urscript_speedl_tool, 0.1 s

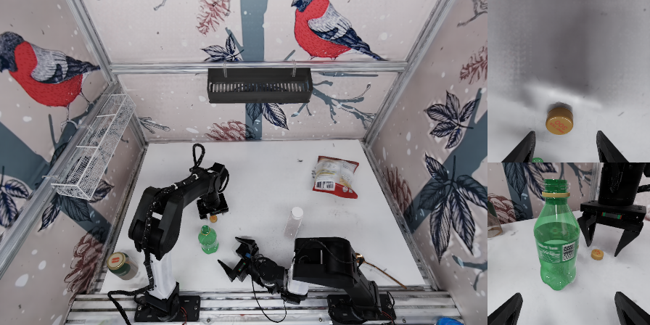R -51 824 290, -79 13 60, 61 -2 80, 94. L -120 851 442, 1 100 0, 95 -1 32, 61. Camera 888, 0 77 64, 100 0 0

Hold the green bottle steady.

speedl(in_tool([0.000, 0.000, 0.000, 0.00, 0.00, 0.00]), a=5) # right
rq_move(0) # right
speedl(in_tool([0.000, 0.000, 0.000, 0.00, 0.00, 0.00]), a=5) # left
rq_move(93) # left
